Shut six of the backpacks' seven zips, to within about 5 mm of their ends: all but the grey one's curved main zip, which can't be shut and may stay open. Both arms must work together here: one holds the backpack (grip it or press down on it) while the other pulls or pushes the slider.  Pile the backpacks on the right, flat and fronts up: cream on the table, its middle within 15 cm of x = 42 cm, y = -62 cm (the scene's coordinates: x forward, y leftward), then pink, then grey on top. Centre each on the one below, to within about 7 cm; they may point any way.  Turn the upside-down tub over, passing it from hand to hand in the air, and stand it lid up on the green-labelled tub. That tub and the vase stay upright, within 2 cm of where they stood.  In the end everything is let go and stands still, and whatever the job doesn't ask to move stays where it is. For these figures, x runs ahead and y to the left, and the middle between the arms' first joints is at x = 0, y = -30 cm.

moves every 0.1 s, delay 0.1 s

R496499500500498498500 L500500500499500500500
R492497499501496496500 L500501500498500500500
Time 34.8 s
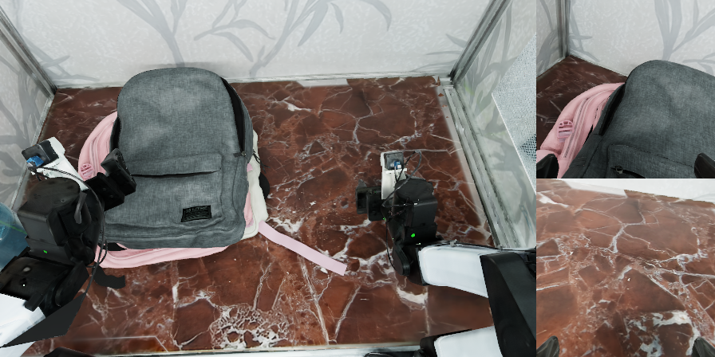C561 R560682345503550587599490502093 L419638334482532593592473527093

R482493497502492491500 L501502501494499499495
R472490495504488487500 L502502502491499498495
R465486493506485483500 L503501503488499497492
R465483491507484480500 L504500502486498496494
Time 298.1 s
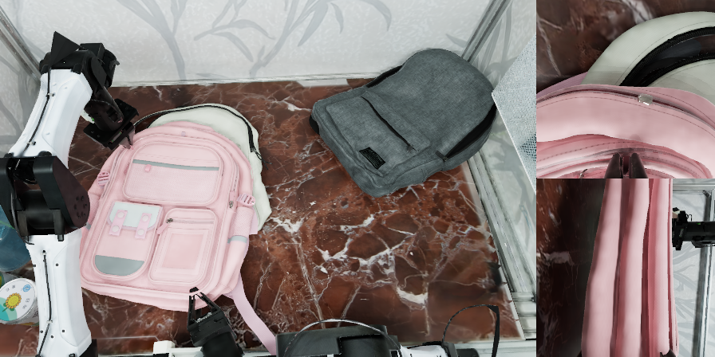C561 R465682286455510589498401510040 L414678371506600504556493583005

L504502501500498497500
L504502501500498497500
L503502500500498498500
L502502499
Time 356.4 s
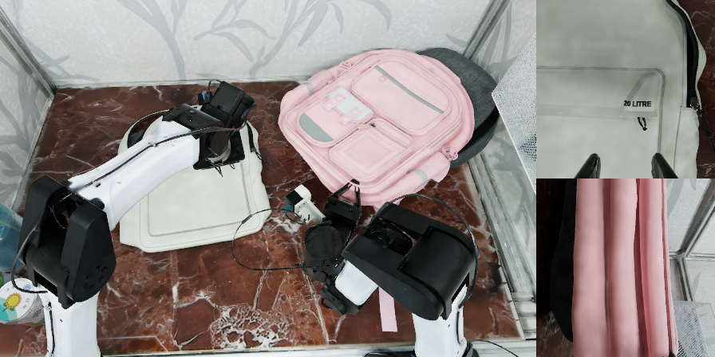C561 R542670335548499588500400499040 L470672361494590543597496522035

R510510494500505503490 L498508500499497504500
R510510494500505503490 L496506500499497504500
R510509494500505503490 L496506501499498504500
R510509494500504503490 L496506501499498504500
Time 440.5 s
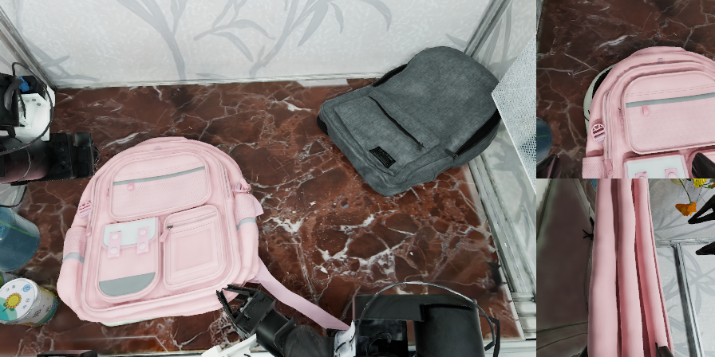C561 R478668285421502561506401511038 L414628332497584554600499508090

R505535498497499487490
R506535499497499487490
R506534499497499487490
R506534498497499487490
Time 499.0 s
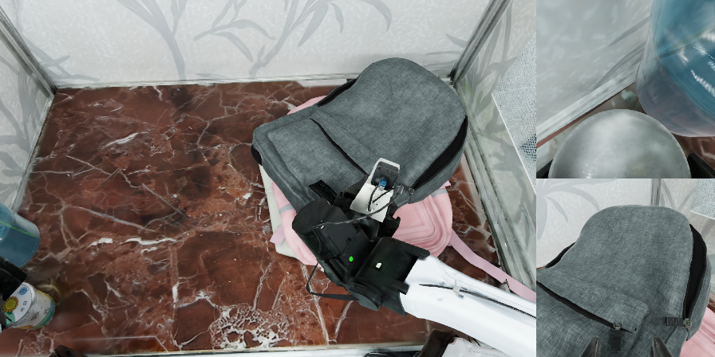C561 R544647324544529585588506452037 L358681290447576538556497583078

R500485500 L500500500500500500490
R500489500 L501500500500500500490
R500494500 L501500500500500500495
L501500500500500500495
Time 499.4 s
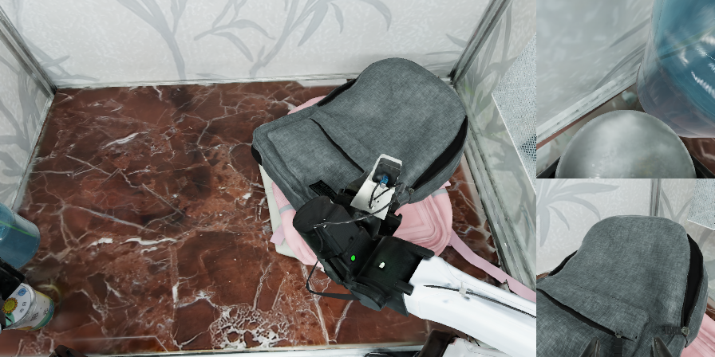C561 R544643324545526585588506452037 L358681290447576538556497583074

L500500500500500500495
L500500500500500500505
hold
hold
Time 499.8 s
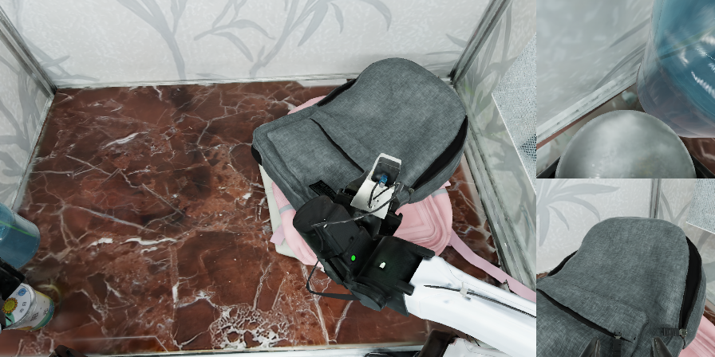C561 R544643324545526585588505452037 L358681290447576538556497583074

R497501502497498500500 L500497499
R494502504495497499500 L499494499
R487503509490492497500 L495487494
R481506514485488494500 L491479490500499501500
R476509517481484492506 L488471484502498502500
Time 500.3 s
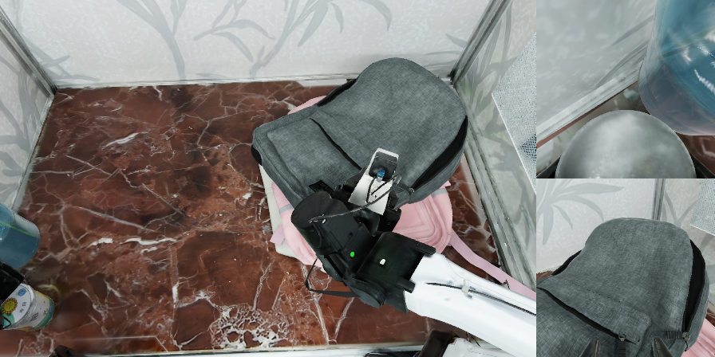C561 R541641326541529586590501456037 L357679288447577536554498584074

R472511518478482492506 L489467482503498503500
R472512517478480491506 L497467477504496506500
R471512515478479491500 L505468474505495508500
R479513510483483493500 L508478482504497506500
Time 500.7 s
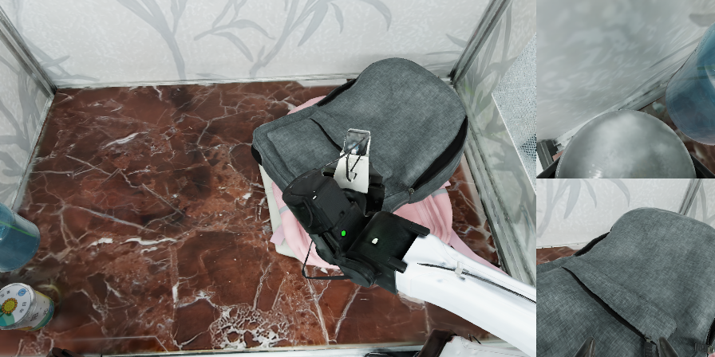C561 R533640330531541586595487472045 L353667280438571534547499588074

R479512509484483494500 L510481481505495506500
R478512510484482494500 L512486478504494505500
R481510509486485495500 L512490480504495504500
R478509509487483495505 L513484479505494507500
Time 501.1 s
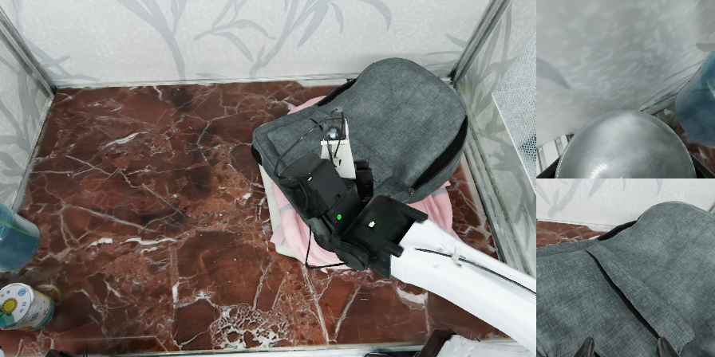C561 R528640333521550584597478489045 L356658272428562531539499592074

R477509508486481495505 L514484478505494507500
R480509507488483496500 L513490482504495504500
R478507508488482496500 L521488487504500505500
R476506507488479496500 L529487494504506505500
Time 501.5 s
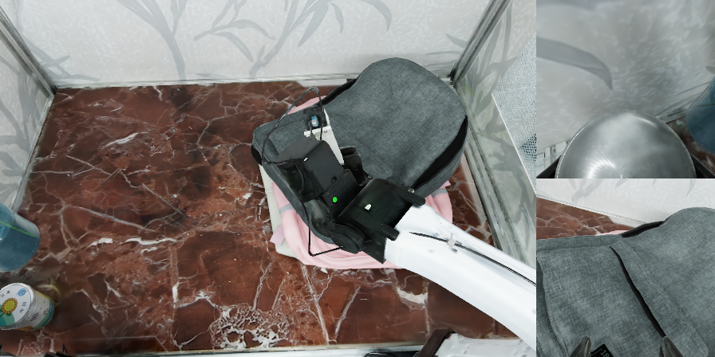C561 R523640335512557581596472506049 L360651265420553528532499595074

R479506506490483497500 L526490497503507504500
R477504506491480497506 L529492510502515502500
R475504505491477497506 L532497522501523499500
R472502506492473497506 L539496528501529500500
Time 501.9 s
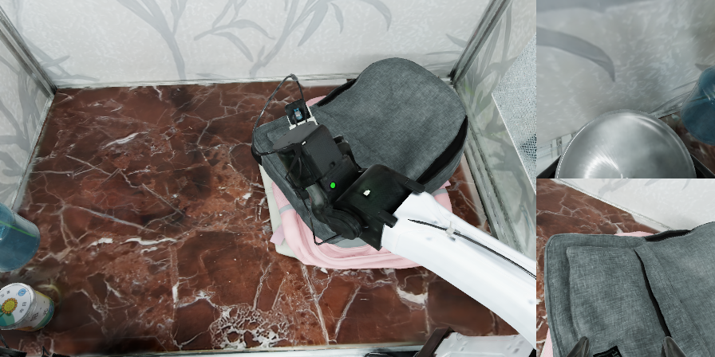C561 R518639336501563578592469524054 L368650264421551534538498592074

R470501506493471498500 L542493531502532501500
R468501505493470498500 L545492534502534501500
R467500505494469498500 L547493536502535501500
R467500505494468498506 L548493536503536502500
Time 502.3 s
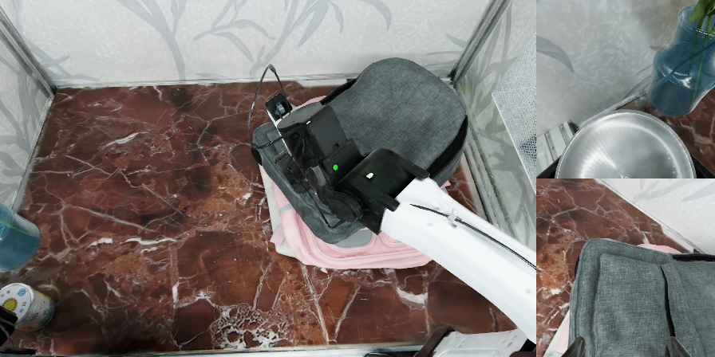C561 R511637339484567572582468548057 L378649271432552552560498580074

R468501503495468499506 L549493534503536502500
R468501503496468499506 L548493532503534502500
R468502501496467500500 L549493533504535501500
R468501501497467501500 L545493530504532501500
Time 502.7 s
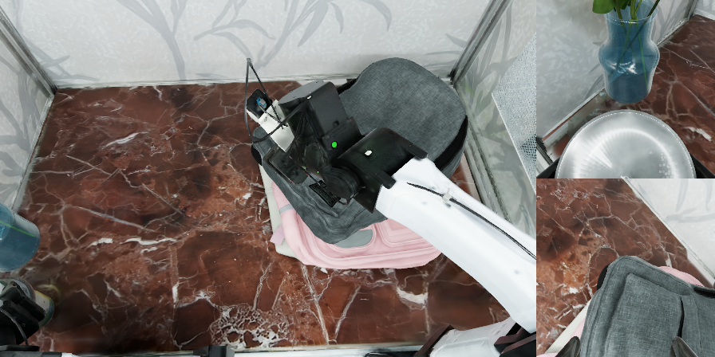C561 R504635341468570564564467569065 L390648279450552570581498559074

R468501500497467501500 L538493524504526501500
R469501499498467502505 L529492518504518501500
R469502498498467502505 L520492514503513501500
R471502497499467503506 L516493514503510500500
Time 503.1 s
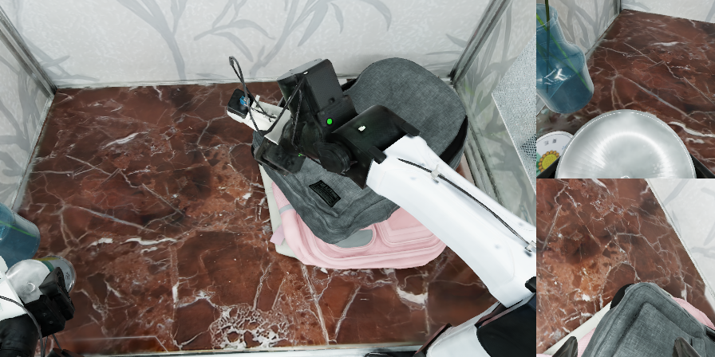C561 R497634343452571552542467584069 L405648287478551583597498526074

R472502497500467504500 L512494516503507500500
R475500496502468505500 L514493520504508500500
R477498495503468507500 L514492523505507499500
R479496494504469508505 L512488529507506500500
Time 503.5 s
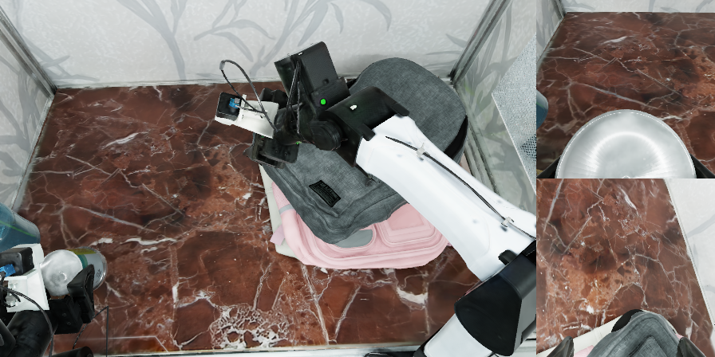C561 R491633344439569539518465592073 L416647291499553585600499501074

R480494494505470510505 L517484534508509501500
R484496494503476509500 L516483530509509501500
R486496494503478509500 L515476534512508503500
R487495495504479509500 L514471537515508504500
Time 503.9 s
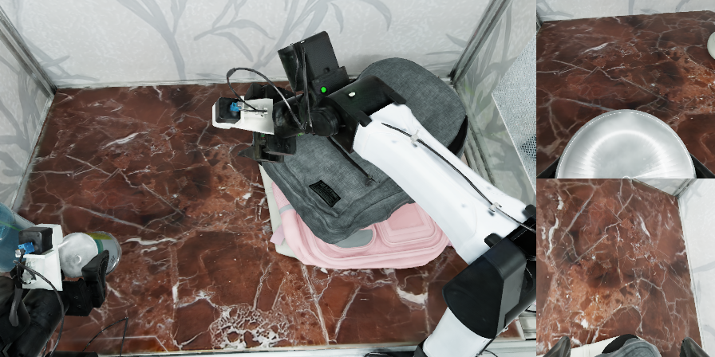C561 R487631345428564528500460592077 L420646298506552585600500492074

R488495496504480509500 L516468541517509506500
R490495496504480510505 L517464542519507507500
R490494496504480511505 L518459542522506507500
R491494496505480511500 L518457541523504507500
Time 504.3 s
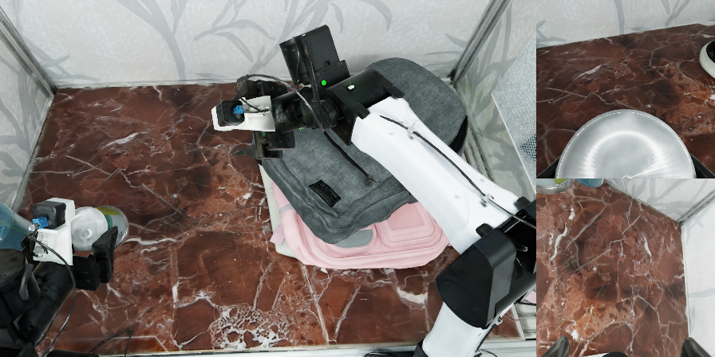C561 R485630345421558520488454588081 L426640309511545589598508483074

R491492497506480512500 L518455540524502506500
R492491497506480512500 L520453538524501505500
R493491497506480512500 L521451536525501504500
R495490497507480513506 L523449533526500502500
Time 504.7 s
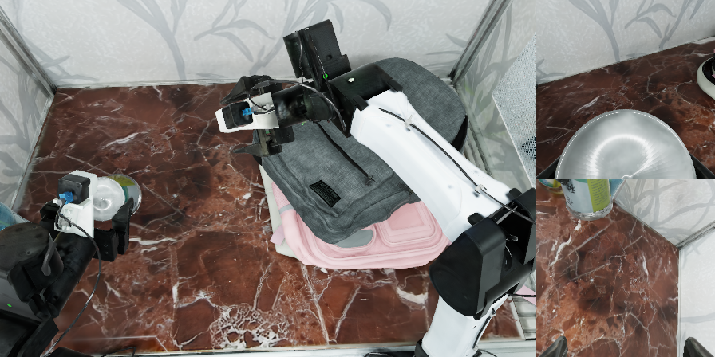C561 R483627346414550512479446581081 L433635319513535593596519480074

R496492495506481513506 L526446531527499500500
R497493494506481513500 L528445528527500499500
R498492495506482514500 L530444524528499497500
R498490496507482514500 L531443521528498495500
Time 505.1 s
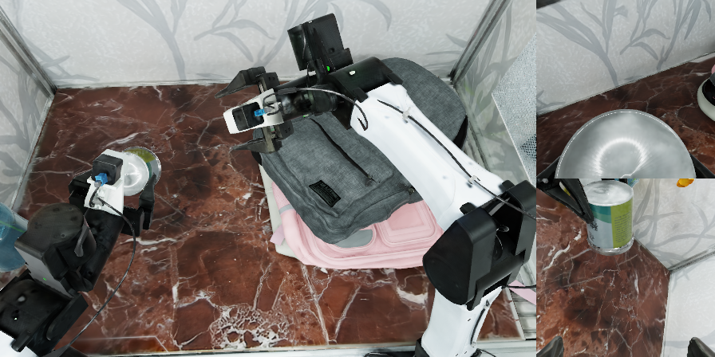C561 R482625346409542503473437573087 L442630328514523596594527480074

R499490496507482514500 L533444518527498494500
R500492497504486512500 L520450512523497493500
R501494496503487511505 L516453507521497492500
R502496495501488510505 L514457503519497491500
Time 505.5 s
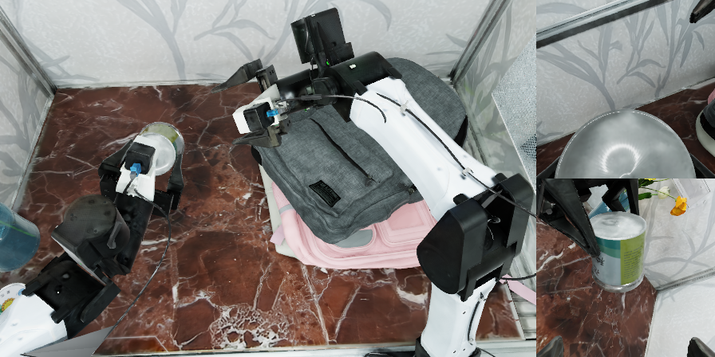C561 R482622347406534496471428564089 L452624333514508599594530484074

R502497497501489510500 L518463502517498492500
R503498497500490509500 L518468501515499493500
R503499497500491508500 L513470501514499493500
R503499498500491508500 L509470500513499493500
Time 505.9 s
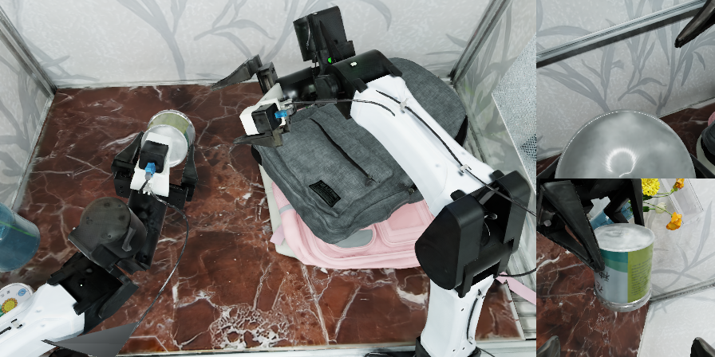C561 R482620346405529492472424558091 L458621334514499599595529487074

R503499498498493507500 L505472499511499493500
R503500498497493506500 L505474498510499493500
R503501498497494506500 L507477498509500494500
R503501498497493506500 L509480498508500494500
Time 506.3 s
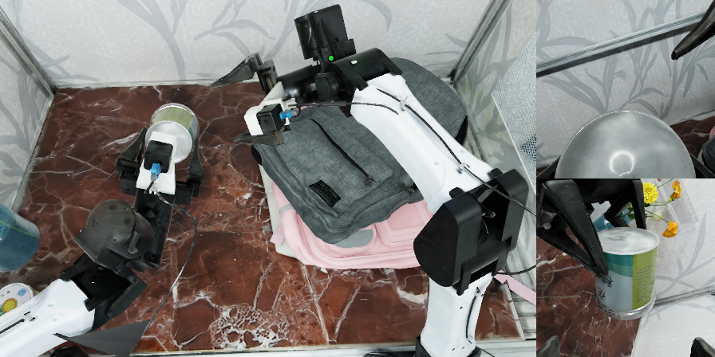C561 R481619347404527489472421554091 L460619334512494599596527490074

R504502498497493506500 L510481498508501495500
R504502499497494506500 L508481498508501495500
R504503498495495505500 L505481498507501495500
R503503498495496504500 L503481498506501495500
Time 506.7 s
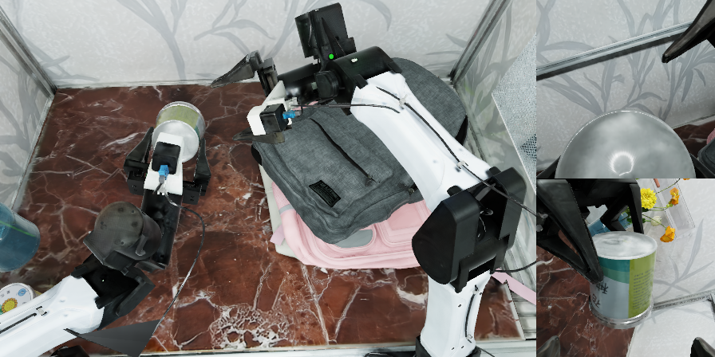C561 R482619347404525488473419552091 L462619334512492599596527491074

R503504498495496504500 L502482498506501495500
R503504498495496504500 L502483498505501496500
R503505499495496503500 L502485498505501496500
R501506499495497502500 L502487499504501497500
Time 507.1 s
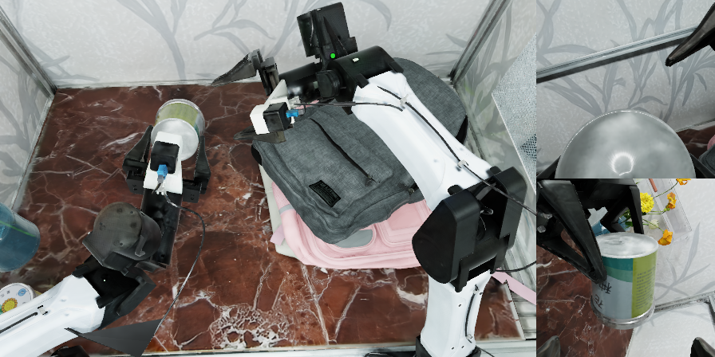C561 R482618347403522486474419553091 L462616334512489599596525491074

R500506498496498501500 L502492499503501498500
R500502497 L501496500
R500499498
R500497499 L501502500
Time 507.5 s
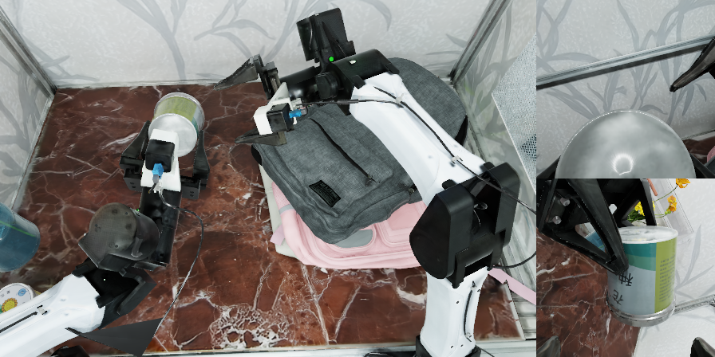C561 R482620346404520483473421555091 L462614334512486598597523492074

R500497499 L501502500
R500498500 L501502500
R500498500
R500498500
R500498500
R500498500
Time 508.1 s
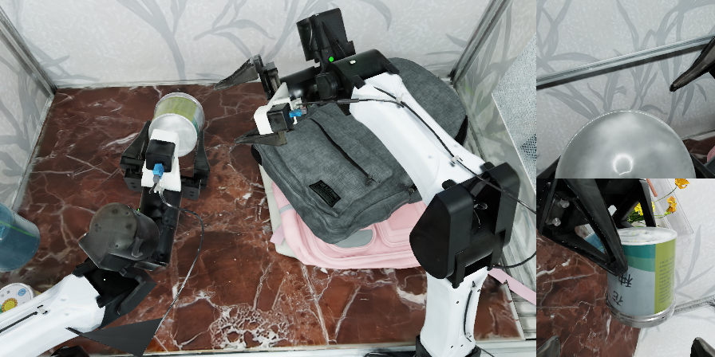C561 R482620346404520483473421556091 L462614334512486598597523492074

R500498500
R500498500
R497496498
R494495497
R487491494
R481487491
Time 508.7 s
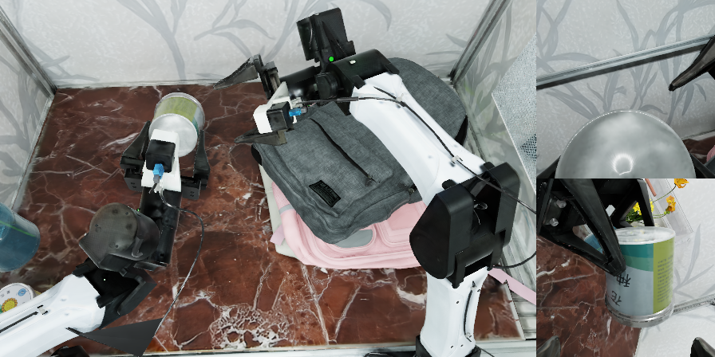C561 R482620347403520483474422557091 L462614334512486598597523492074

R473487488
R469487487
R479488492503502500500
R482491495503502500500
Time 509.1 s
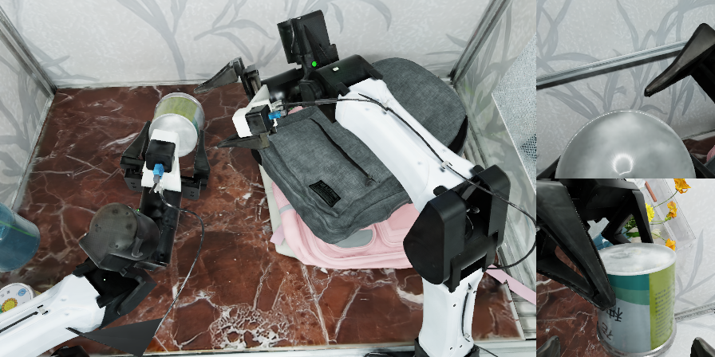C561 R473619342404521481472422557091 L462614334512486598597523492074

R484494498503503500500
R483496498503503500500
R482497497503502500500
R485500498
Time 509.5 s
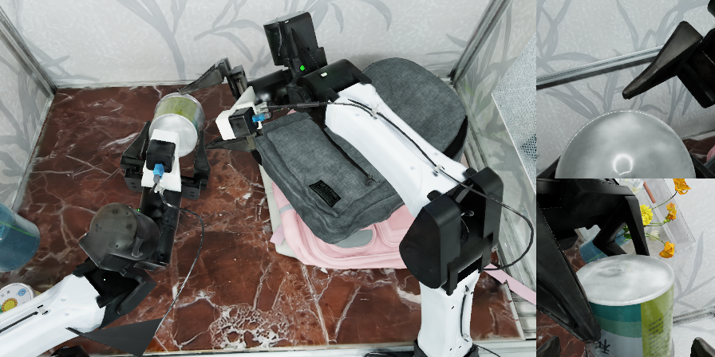C561 R468617341404521482473422556091 L462614334512486598597524492074

R487502500
R488503501
R488504501
R488505501
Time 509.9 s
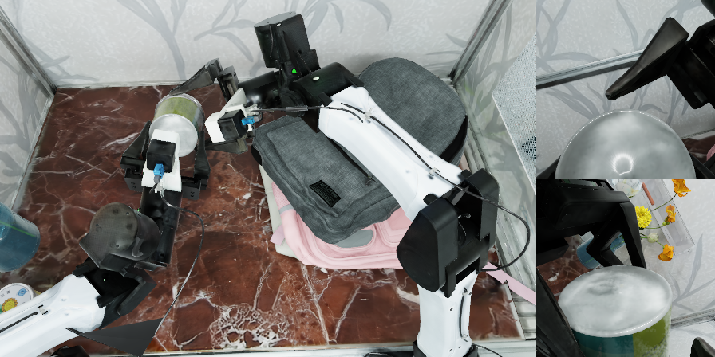C561 R466617341404520483473421555091 L463614334512486598597524492074

R488506501
R489506500
R490506500
R491506499500500500495
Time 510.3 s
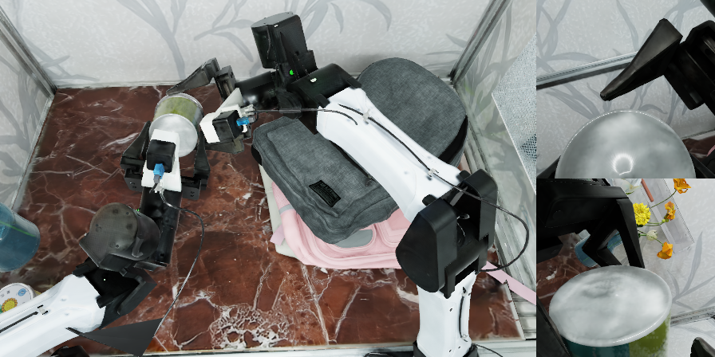C561 R465617341403521485474421555091 L462614334512486598597524492074

R491506499500499500495
R491506498500499500490
R492505499501499500490
R493504499501499501490 L502502500
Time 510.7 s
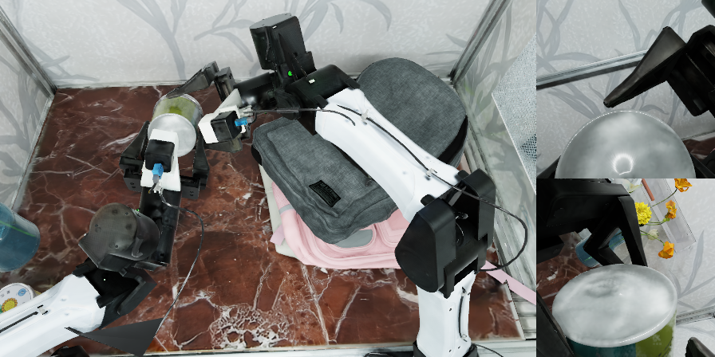C561 R464618341404522484473422556080 L462614334510485598597523493074

R495501500502500501490 L503502500
R497499500502500501490 L503502500
R498499500502500501495 L503502500
R498499501501500500495 L503502500
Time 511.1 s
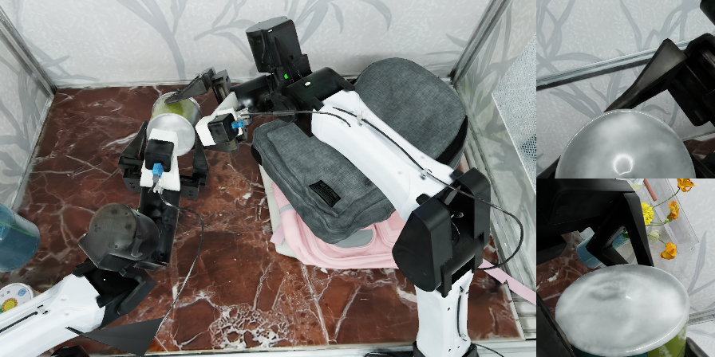C561 R463619340404521484473422556076 L462614334510485598597524494074

R498499500501500500495 L503502500
R498499500501500500505 L503502500
R499498500 L503502500
R499499500 L503502500
R499498500 L503502500
R499498500 L503501500
R499498500 L503501500
R499498500 L503501499
R499498500 L503501499
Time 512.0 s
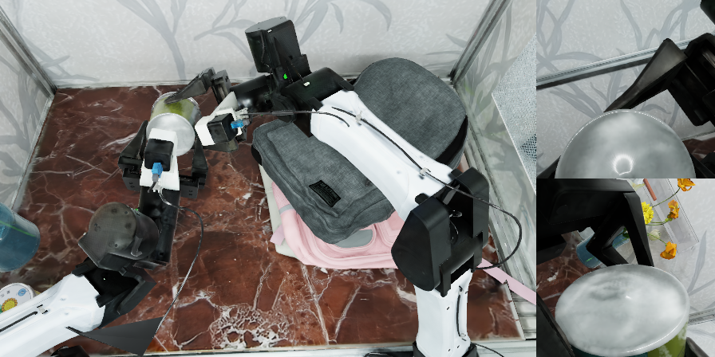C561 R463619341404521484473422556076 L461614334510486598597524494074

R500498500 L503501499
R500498499 L503501499
R500498499 L504501499
R500498500 L503501499
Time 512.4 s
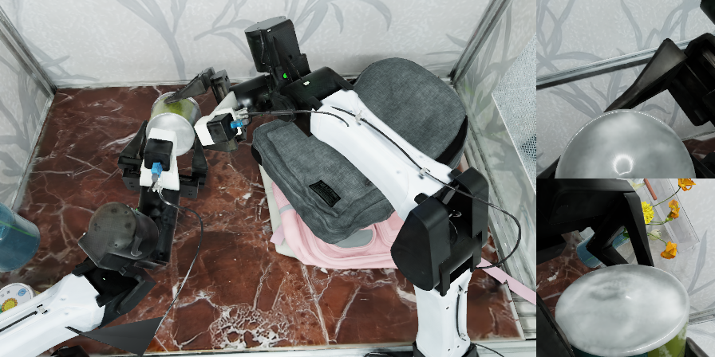C561 R463619341404522484473422556076 L461614334510486598597523494074

L503501499500501500520
L503501499500501500520
R500498498 L502502499500500501513
R501495496 L495503502499497501500
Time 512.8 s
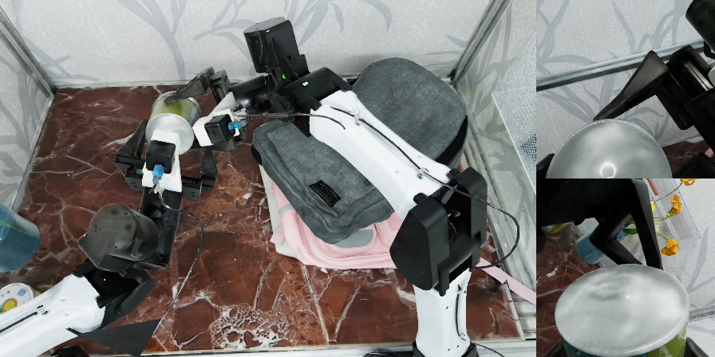C561 R463620342404523486473421555076 L463613333514485598597523490092

R501495496 L495503502499497501500
R501495496 L495503502499497501500
R501495496 L495503502499497501500
R501496496 L495503502499497501500
R501496497 L495503502499497501500
R501496497 L495503502499497501500
R501496497 L495504495499497501500
R501496497 L494505489499497501500
R501496497 L492508474499497501500
R502497500 L491512465
R504498505 L492512467
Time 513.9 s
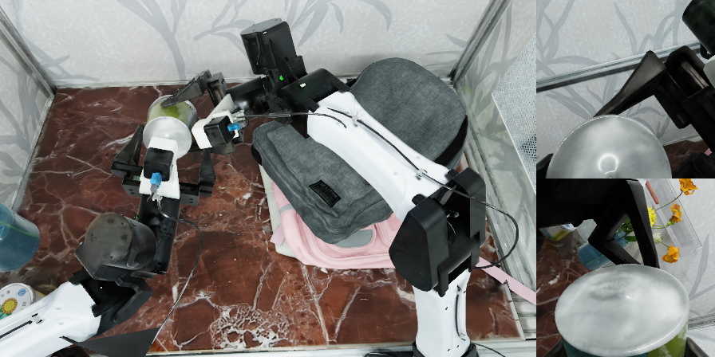C561 R462619338404521480472422556076 L463614327513485598597524491093

R504500509502504500500 L493507471
R504501510502505499500 L493502476499497500500
R504503509501505498500 L490497478500496498500
R504504506500504498500 L484492482501494496500
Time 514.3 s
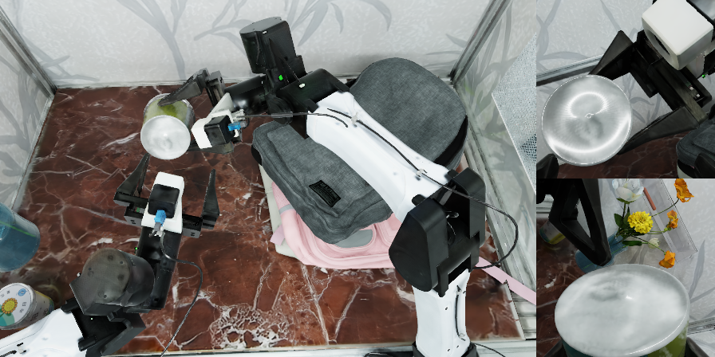C561 R461618339404520481473420554076 L466618318519488597595527485093

R503504503500502498500 L482491486502493496500
R503503501 L483493490501492496500
R503503500495502498500 L484493492501493496500
R503502500491502497500 L485493492501493495500
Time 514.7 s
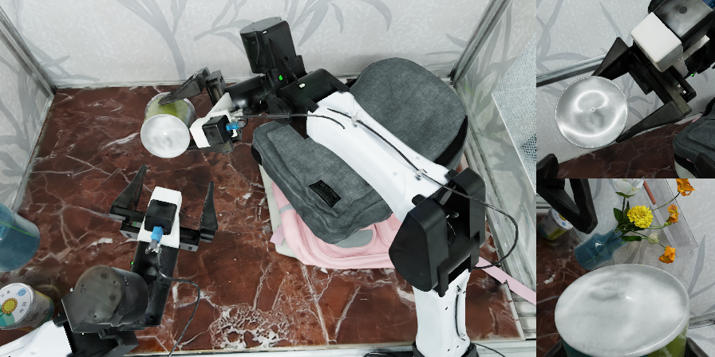C561 R461618340404521483473421555076 L465617314518488598595528486093

R502502499487503497500 L485492491502494495500
R502502499484503497500 L485492490502494495500
R501502499485503497500 L485491492502494494500
R501502498472505495500 L484490495502494494500
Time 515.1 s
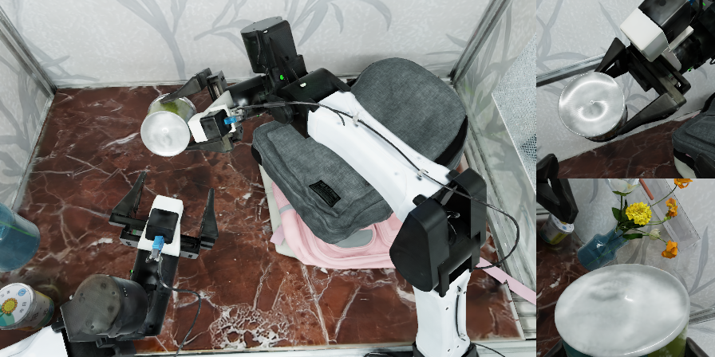C561 R462619340404522484473428564076 L465617311518489598595529486093

R501502498459508493500 L484490498502494493500
R501501498443512490500 L485491499502494493500
R501501498433514488500 L486492500501494494500
R502502498426515487500 L487492499501495494500
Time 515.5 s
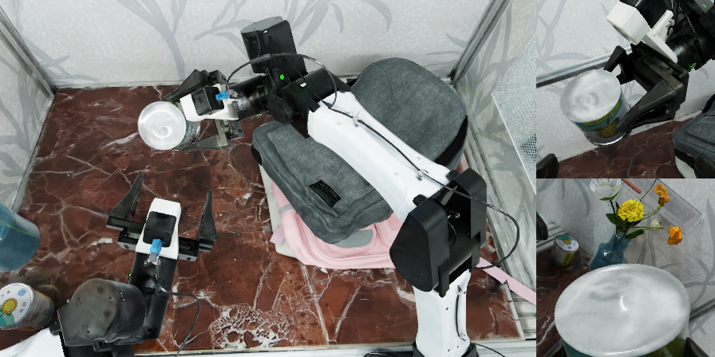C561 R462619339404523484476464590076 L464617311517488598595529487093

R501502498422516487500 L489492499502496494500
R501501498419517486500 L492493499502497495500
R501501498418517486500 L496496500501498497500
R501501499418517486500 L499498500
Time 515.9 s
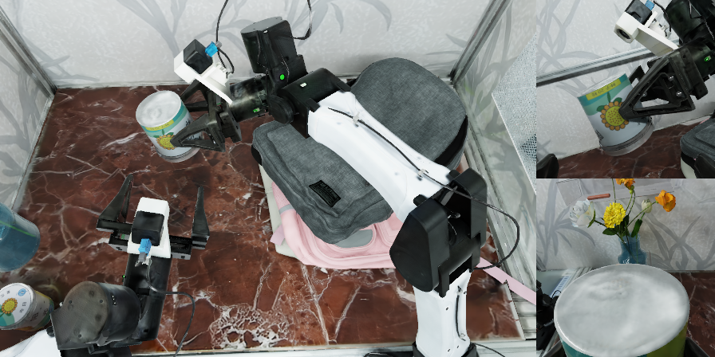C561 R462619338405526482493538592076 L461615310512486598597524492093

R501501499418517486500
R501501499418517486500
R501501499419517486500
R501500499421517487500
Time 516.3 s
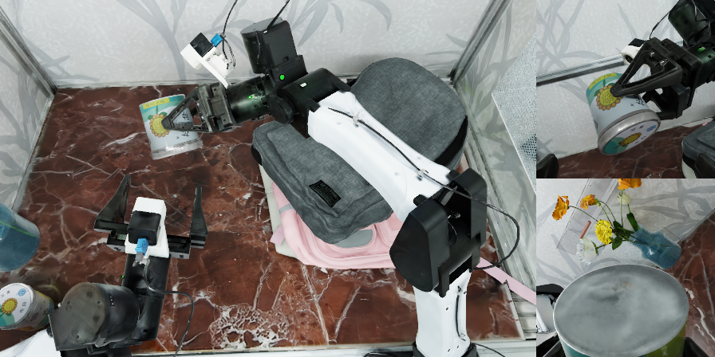C561 R462618336406527479517591539076 L461615310511486598597523493093

R501500499423516487500
R501500499432514489500
R501500499441512491500
R501499499457509493500
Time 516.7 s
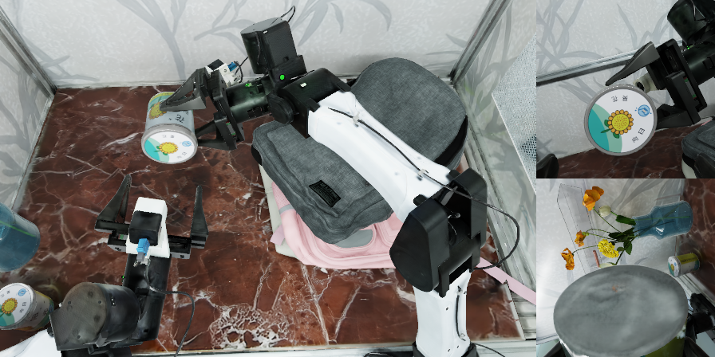C561 R462617336406525476531590470076 L461615310511486598597524492093

R500500499469506496500
R500499499482503498500
R500499499490502499500
R500499499496500500500
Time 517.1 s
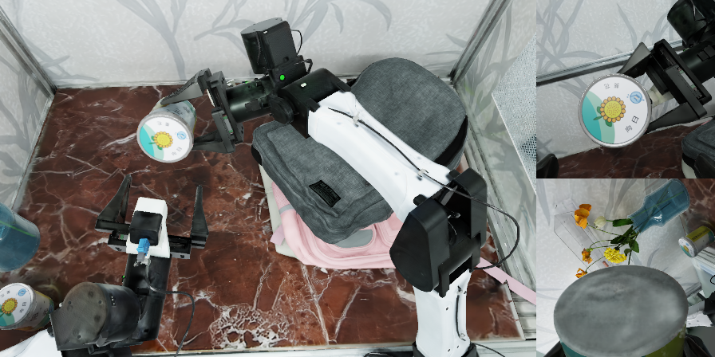C561 R462616336406524476533578446076 L461615310511486598597524492093

hold
hold
hold
L499500506502501500500
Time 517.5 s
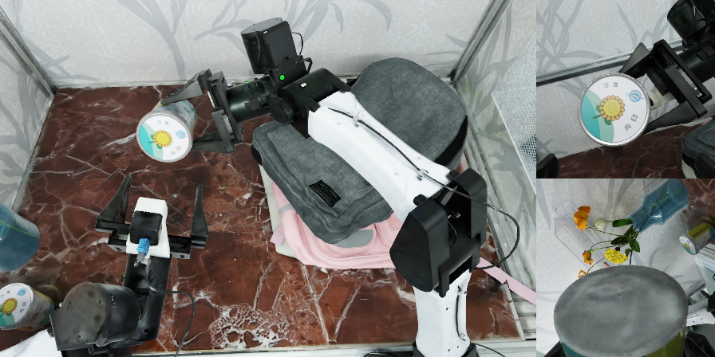C561 R462616337406524476534577445076 L461615310511486598597524492093

L498502511504501499500
L496504521508503499500
L493506529512504498500
L493507532514505498500
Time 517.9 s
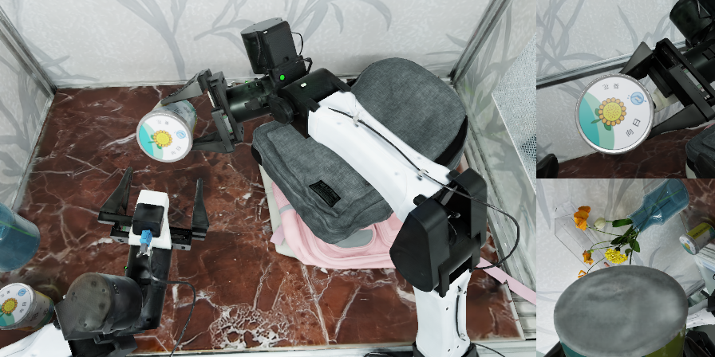C561 R462616337406524476534577445076 L459617317510483598596526494093

L496501529515507496500
L500491523514508494500
L501483518513508494500
L503479515510507494500
